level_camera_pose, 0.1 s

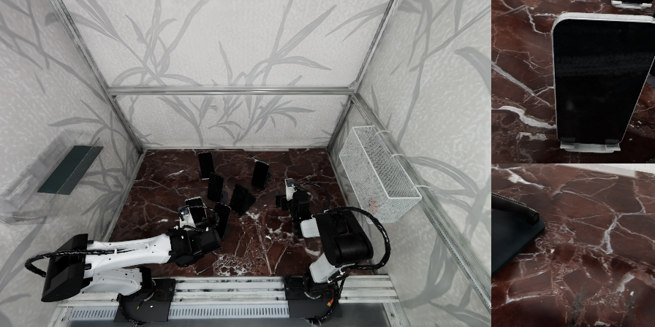R 198 809 507, -8 40 91, 98 -12 14, 95. L -214 758 329, -23 56 80, 96 -2 29, 95. Camera 890, 0 76 64, 100 0 0
R550702377492540591598488514095 L446689332477556580596498529095

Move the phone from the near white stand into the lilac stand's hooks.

L450689333479552582597500525095
